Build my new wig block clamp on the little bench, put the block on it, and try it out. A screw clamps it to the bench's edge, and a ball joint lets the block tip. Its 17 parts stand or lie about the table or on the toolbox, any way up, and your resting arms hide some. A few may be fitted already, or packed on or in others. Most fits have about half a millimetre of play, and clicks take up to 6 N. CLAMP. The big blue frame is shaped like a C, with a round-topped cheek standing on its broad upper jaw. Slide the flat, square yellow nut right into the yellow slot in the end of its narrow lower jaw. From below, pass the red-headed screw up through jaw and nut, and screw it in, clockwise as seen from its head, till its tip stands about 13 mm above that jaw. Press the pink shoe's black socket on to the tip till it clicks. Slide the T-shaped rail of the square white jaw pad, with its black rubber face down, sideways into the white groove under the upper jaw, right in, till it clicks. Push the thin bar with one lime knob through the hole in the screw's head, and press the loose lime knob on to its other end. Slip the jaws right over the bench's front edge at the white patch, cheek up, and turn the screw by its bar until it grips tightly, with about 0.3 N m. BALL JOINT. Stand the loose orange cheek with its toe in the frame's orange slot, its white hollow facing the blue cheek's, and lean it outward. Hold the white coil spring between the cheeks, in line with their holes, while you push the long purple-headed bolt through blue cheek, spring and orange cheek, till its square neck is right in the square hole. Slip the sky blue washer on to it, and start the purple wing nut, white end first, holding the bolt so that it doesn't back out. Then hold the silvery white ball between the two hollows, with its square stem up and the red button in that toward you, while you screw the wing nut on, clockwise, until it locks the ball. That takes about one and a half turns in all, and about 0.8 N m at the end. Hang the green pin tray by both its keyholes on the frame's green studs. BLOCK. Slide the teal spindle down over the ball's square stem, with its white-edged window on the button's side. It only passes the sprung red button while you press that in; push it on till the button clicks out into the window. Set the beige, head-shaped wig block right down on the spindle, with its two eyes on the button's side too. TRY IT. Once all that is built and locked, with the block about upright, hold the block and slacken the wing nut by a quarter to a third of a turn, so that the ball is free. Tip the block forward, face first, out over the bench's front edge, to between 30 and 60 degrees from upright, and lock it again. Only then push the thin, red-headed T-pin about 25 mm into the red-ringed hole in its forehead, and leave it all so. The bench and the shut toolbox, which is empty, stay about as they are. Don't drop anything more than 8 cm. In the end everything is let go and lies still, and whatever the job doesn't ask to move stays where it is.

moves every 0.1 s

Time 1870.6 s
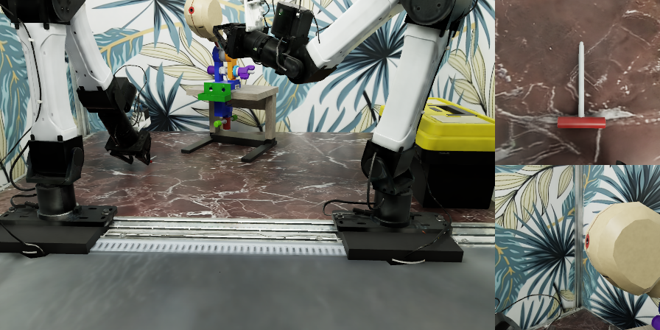C519 R483501488428472563566499575031 L427588508513581557598500478045

L506474515536504492500
L505473515533504493500
L506475514529503494500
L505479511525503495500
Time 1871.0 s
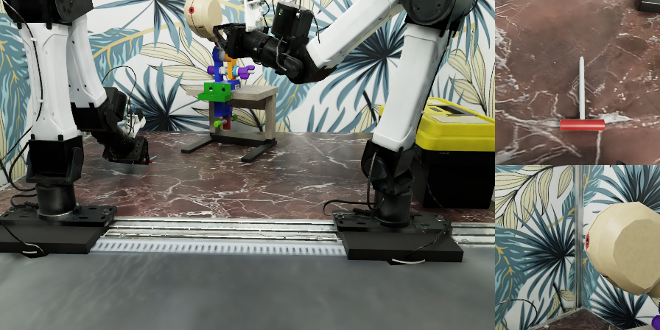C519 R483501488428472563566499575031 L427588508517564575597500478045

L505482508522503496500
L504481507517503497500
L504479508514503497500
L504479508512503498500
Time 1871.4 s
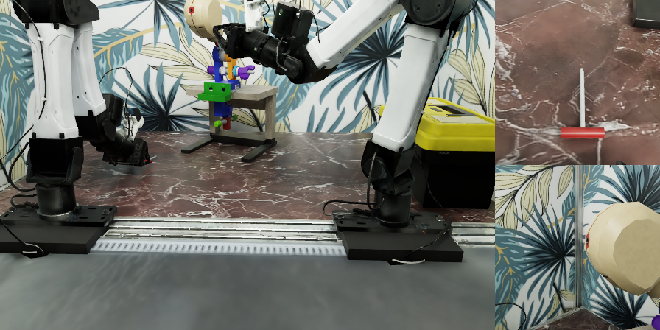C519 R483501488428472563566499575031 L427587508519556580597500477045

L504484504509503498500
L504488502507503499500
L504491500505503499500
L503493500504502499500
